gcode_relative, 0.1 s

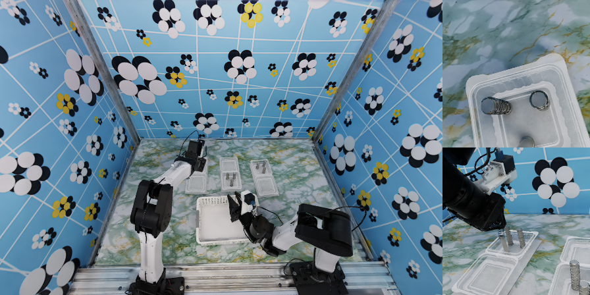R 279 -9 158, 93 38 1, 37 -91 -20, 34. L 520 147 98, 64 -5 -77, -32 -92 -21, 15. Camera -74 84 878, 66 -7 -75, -10 -99 1

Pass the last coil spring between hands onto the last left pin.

T1 G91 G1 X0.0 Y0.0 Z0.0 A0.0 B0.0 C0.0 S34.7
T2 G91 G1 X0.5 Y1.6 Z-1.1 A-2.2 B0.3 C3.1 S0.0
